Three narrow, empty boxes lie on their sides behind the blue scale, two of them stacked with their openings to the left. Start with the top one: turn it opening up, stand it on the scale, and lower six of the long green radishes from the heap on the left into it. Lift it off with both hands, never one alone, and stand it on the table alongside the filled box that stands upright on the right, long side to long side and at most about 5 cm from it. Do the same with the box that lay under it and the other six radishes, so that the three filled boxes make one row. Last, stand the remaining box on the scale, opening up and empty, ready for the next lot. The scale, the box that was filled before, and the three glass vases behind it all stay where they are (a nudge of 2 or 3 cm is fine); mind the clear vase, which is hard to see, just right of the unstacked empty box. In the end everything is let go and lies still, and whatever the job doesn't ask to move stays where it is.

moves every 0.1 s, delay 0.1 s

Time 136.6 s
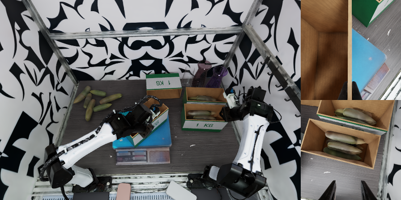C555 R593673351490587548598500520036 L500683340542582538566501425004

L501498499
L502498499
L502498500
L502498500
L501498500
L501498500
L501498500
L501498500
L501498500
L501498500
L501498500
L501498500500500499533
L501498500500500499533
L501499500500500499523
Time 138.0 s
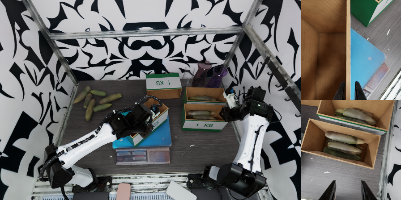C555 R593673351490587548598500520036 L500683340542582538566501425013

hold
L500503500
L501503500
L501503500
L501503500
L501503500
L493496494497500504500
L485490489494501509500
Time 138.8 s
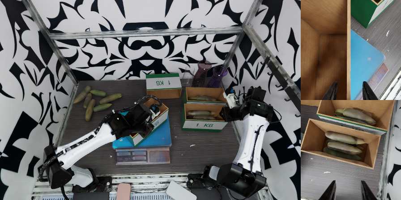C555 R593673351490587548598500520036 L500682340543582539566501425036

L488468491496505508500
L493453495499509507500
L478465517501508510509
L459483536501505515509
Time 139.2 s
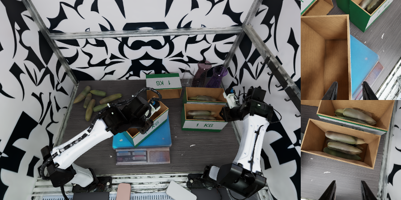C555 R593673351490587548598500520036 L500666340545580539563503422038

L440505553500502519513
L436514560499502521509
L438518559499505520512
L441519558499507518508
